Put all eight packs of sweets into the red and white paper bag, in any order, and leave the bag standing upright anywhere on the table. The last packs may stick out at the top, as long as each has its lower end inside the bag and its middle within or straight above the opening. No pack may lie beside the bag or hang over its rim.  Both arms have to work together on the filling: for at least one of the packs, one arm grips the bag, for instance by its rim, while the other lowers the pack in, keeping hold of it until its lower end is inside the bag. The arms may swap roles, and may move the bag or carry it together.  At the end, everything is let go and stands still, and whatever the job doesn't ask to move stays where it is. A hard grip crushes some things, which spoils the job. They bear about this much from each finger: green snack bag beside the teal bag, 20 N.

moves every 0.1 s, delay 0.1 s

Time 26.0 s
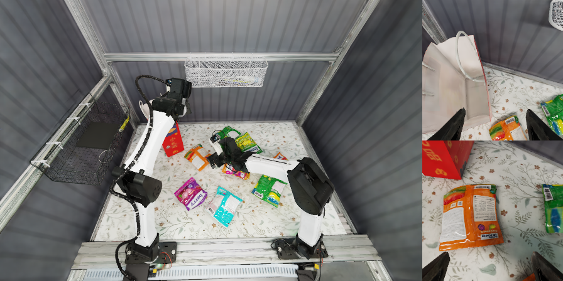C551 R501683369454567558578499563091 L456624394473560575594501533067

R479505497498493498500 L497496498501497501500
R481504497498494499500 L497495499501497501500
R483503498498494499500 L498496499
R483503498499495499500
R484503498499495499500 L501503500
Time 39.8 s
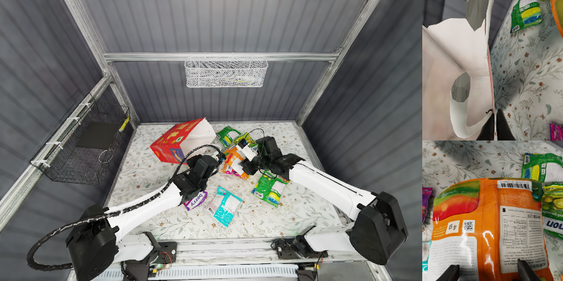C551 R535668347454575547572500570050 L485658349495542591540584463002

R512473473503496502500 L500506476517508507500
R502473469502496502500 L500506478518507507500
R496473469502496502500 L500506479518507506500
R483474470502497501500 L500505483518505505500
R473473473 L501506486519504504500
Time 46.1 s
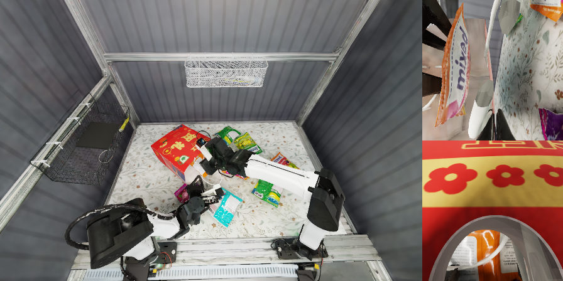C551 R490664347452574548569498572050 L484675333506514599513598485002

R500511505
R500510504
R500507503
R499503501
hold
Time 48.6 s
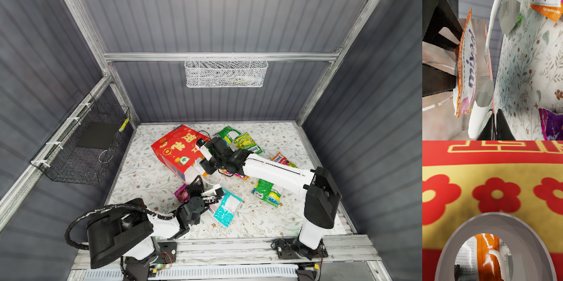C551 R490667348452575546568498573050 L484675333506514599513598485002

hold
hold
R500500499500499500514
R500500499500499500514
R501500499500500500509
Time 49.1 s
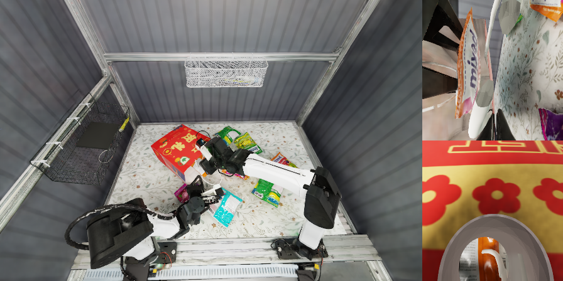C551 R490667348452575546568498573059 L484675333506515599512598485002

R501501499 L500498501
R502502498 L500497501
R500500500500500500500 L500497501
L500497501
L500497501
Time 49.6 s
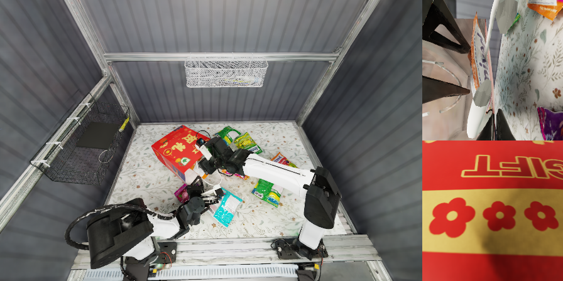C551 R490667348452574547568499573063 L484676333506515599511598484002

L500497501
L500498501
hold
hold
hold
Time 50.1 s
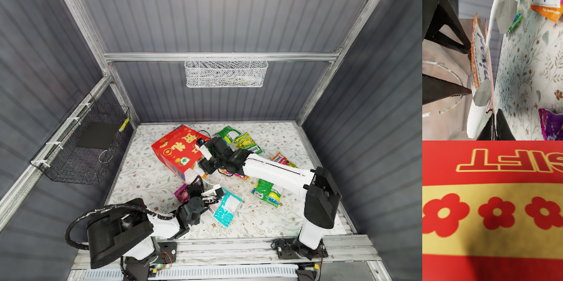C551 R490667348452574547568499573063 L484675333506514599513598485002

hold
hold
hold
R506493495501500501500 L500501500500500501490
R512486490
R520477482502500502500
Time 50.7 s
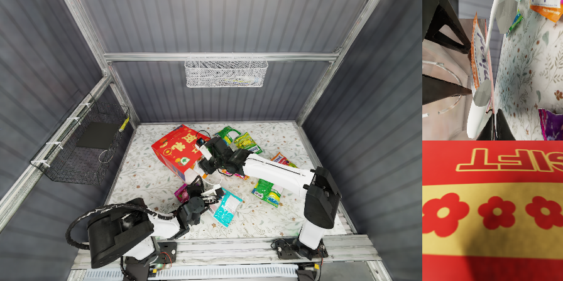C551 R490666348452574547568499573063 L484675333506514599513598485002

R528469476503500503500
R528470475503500503500
R531475474
R534484472
R537491470498500497500
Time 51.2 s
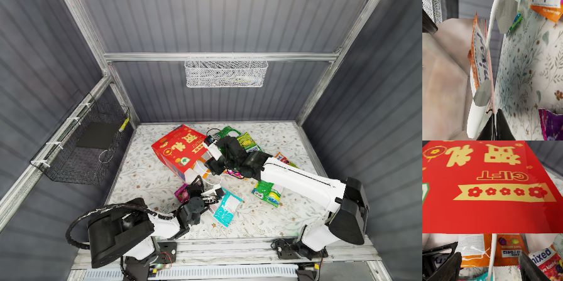C551 R498653342447568551568499573063 L484675333506514599513598485002

R541494470497499497500
R543494472497499497500
R543496474497499496500
R540511485497496496500
R538527496497492496500
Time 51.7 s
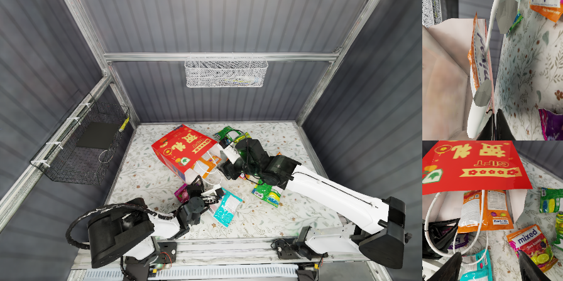C551 R512646334446567552569499573063 L484675333507514599512598485002

R535538503496491495500
R527539507497488497500
R519532508500486500500
R516529510501485501500
R516530511501485501500
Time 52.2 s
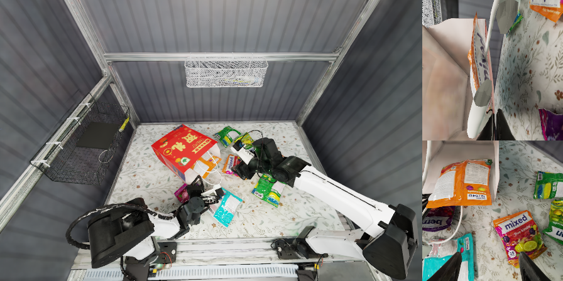C551 R527658339447571546565500576063 L484675333507514599512598485002

R515533512501485501500
R515537510500485501500
R515538510499485501500
R514536510499484501500
R513533508500485502500
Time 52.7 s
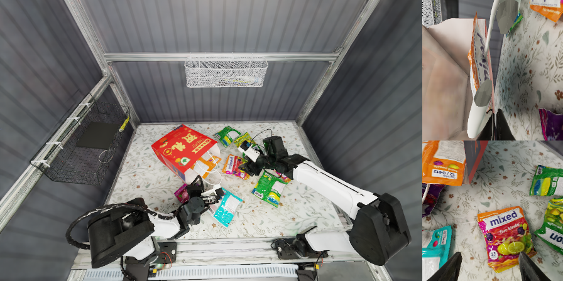C551 R536670348442571540556500583063 L484675333506514599512598485002

R507526501500487502500
R505522498500488502500
R504520497499489502500
R505521498497490501500
R505520497497492501500
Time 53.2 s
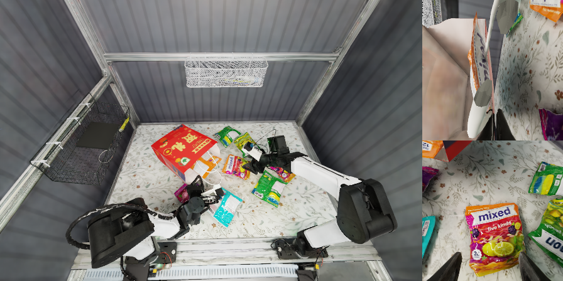C551 R542678354437570535548499588063 L484675333506514599512598485002

R503515497498493501500
R501510497498494502500
R500509497498494502500
R500509498498495502500
R500508498498495502500
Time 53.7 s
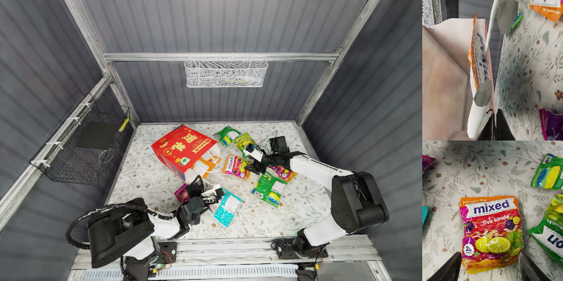C551 R544683355436570532544499590063 L484675333506514599512598485002

R500507498498495502500
R499506496498496502500
R498504494497496502500
R497504493497497502500
R497504493497497502500
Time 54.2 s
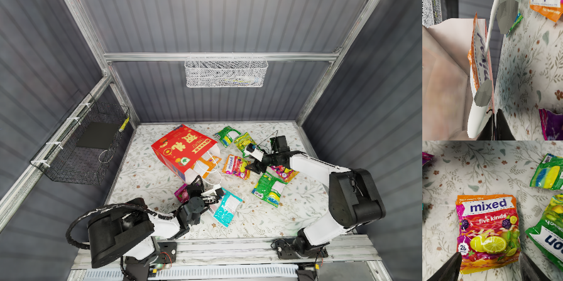C551 R546684356435570531542498591063 L484675333506514599512598485002

R497504492496498501500
R497505492496498501500
R497505493496498501500
R498504493497498501500
R499503495
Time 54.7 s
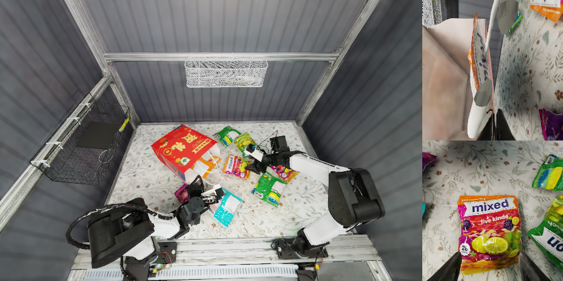C551 R545684356434569529540500592063 L484675333506514599512598485002

R499501496
R500501498
hold
hold
hold
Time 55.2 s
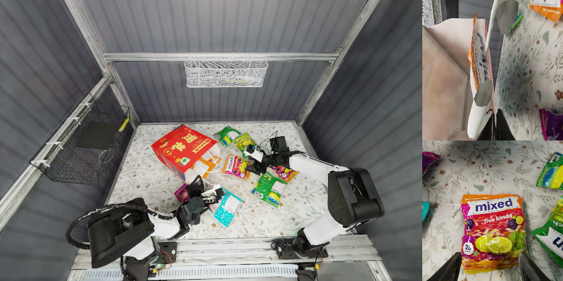C551 R545685355433569527539501592063 L484675333506514599512598485002

hold
R494513503
R489523505
R487529508
R489522505
R492517505
R494514506
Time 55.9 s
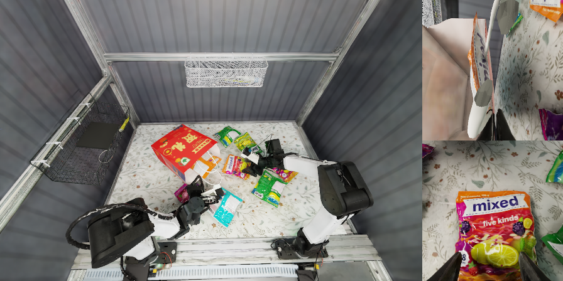C551 R542692356433570525538503593063 L484675333506514599512598485002

R495517506
R495518503
R497514503
R498511502
R498511502
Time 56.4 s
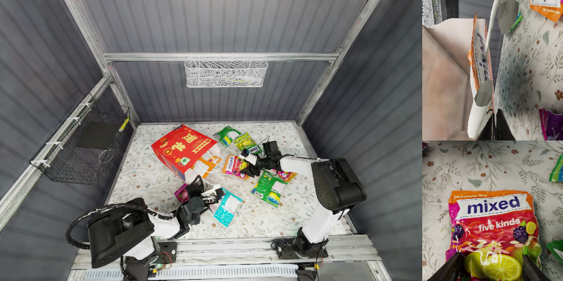C551 R540696357432569526538502593063 L484675333506514599512598485002

R498514501
R498516500
R499515500
R499510500
R500507501
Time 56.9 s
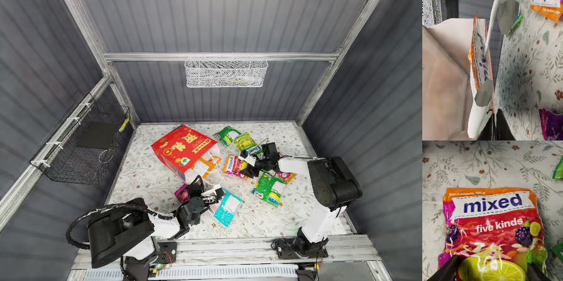C551 R540700358432569527538502593063 L484675333506514599512598485002

R500506500
R500506500
R500506500
R500506500
R500505499
R501505499
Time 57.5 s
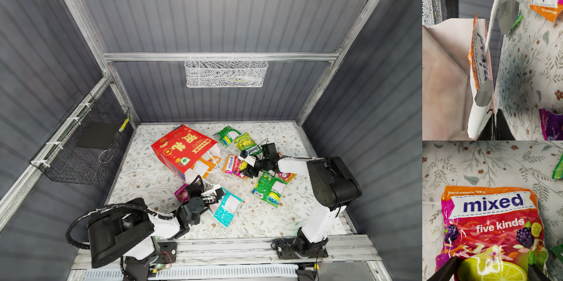C551 R539700358433569528539501592063 L484675333506514599512598485002

R501504499
R501504499
R501503499
R501503499
R501503498
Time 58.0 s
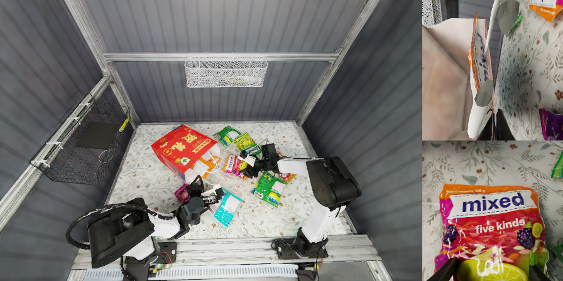C551 R539701358433569529540500592063 L484675333506514599512598485002

R501502499
R501502498
R501502499
R501502498
R501502498
R501501499
R501501499
R500501498
R500501498
R500501498
R500501499
hold
R500501499499500500495
R500501499499500500495
R500501499499500500492
R500500499499499500492
R499499499500499500492
R499498500500499500492
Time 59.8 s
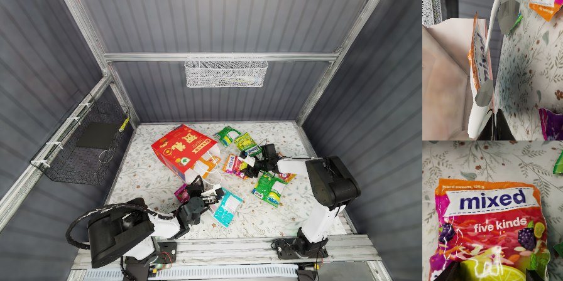C551 R540702358434570528540501592053 L484675333506514599512598485002

R499498500500499501492
R499498500500499501492
R499498500500499500506
R499498500
R499498500
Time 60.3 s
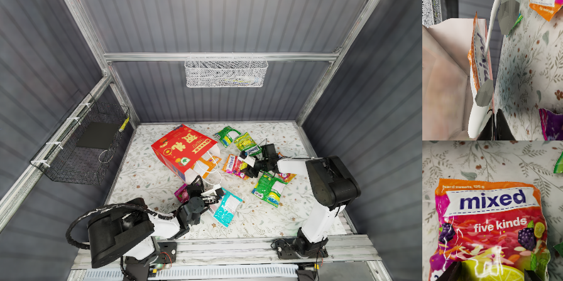C551 R540702358434570528540501592050 L484675333506514599512598485002

hold
R499498501
R499498501
R499498501
R499498501
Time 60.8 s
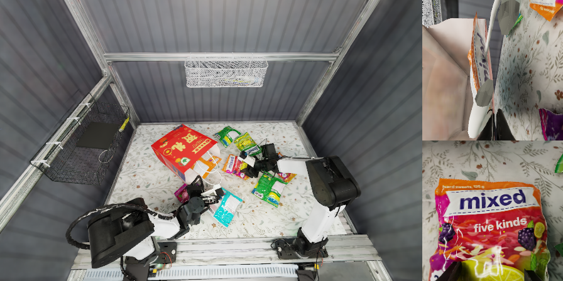C551 R540702358434570527540501592050 L484675333506514599512598485002

R499498501
R499498501
hold
hold
hold
R499498501
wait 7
R499492501
R499484501
R499472501
R500460501
R500440504503503501500
R500424508505505501500
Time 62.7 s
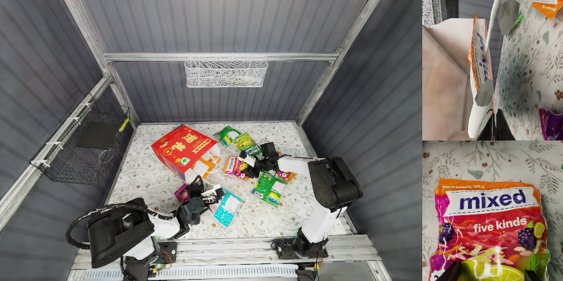C551 R540698355435573523539506592050 L484675333506514599512598485002

R505420497505507501500
R512426484503508500500
R519440467501510499500
R521448459499510498500
R509456456499511497500
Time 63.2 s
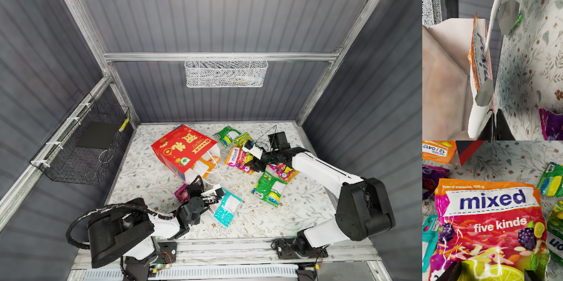C551 R542672350436571529544503590050 L484675333506514599512598485002

R496462453498512497500
R481473461497511497500
R477479472497512498500
R478483485499514498500
R476480493501515499500
